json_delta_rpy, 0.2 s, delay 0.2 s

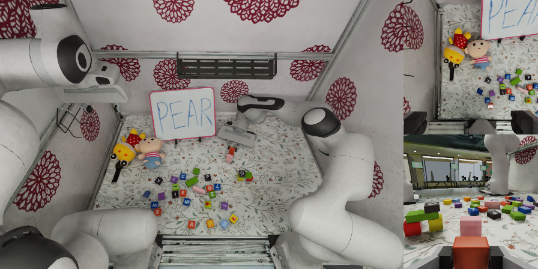R 470 -109 49, -89 37 -26, 38 92 0, 30. L 331 374 466, 0 0 -100, 1 -100 0, 78. Camera -125 62 888, 64 -1 -77, 0 -100 0

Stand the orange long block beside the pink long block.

{"right": {"position": {"x": 0.3, "y": 0.3, "z": 0.0}, "grip": 0.24}}
